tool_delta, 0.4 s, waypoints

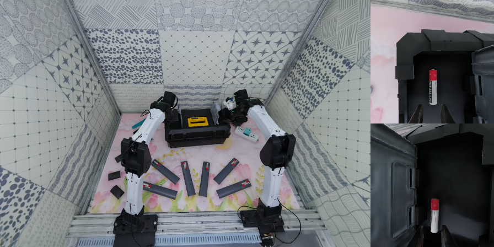R 232 679 622, -48 81 34, 87 47 13, 18. L -73 681 621, 9 85 52, 99 -15 8, 18. Camera 877, 1 76 65, 100 -2 0

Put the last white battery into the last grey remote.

R499503526506497505501 L500502525500499501501
